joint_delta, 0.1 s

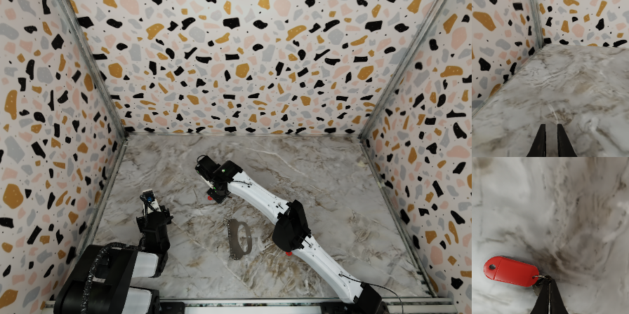R joints 49 163 162 -73 16 -3, 417 104 21, 38 1 -92, 70 -65 28, 2. L joints -8 80 7 57 -30 -3, 322 347 96, 89 39 -24, 38 -92 -9, 12. Camera -115 75 875, 64 -2 -77, -1 -100 2

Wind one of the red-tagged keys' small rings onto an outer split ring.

R498487476514495494498 L500500500500500500499
